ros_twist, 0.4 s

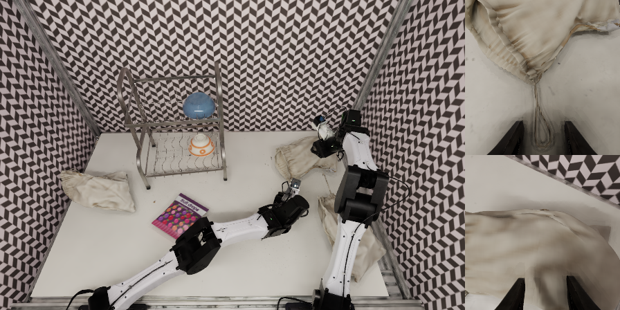R 559 -391 106, 52 26 -81, 48 -88 2, 44. L 397 -274 13, 82 -33 -46, -38 -92 -2, 40. Camera -112 -52 889, 63 0 -78, -1 -100 -1

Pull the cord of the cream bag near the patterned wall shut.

right_twist: {linear: {x: 0.002, y: 0.000, z: 0.002}, angular: {x: 0.00, y: -0.01, z: 0.00}}
right_gripper: {position: 0.044}
left_twist: {linear: {x: 0.009, y: -0.005, z: -0.018}, angular: {x: 0.00, y: 0.01, z: 0.00}}
left_gripper: {position: 0.040}
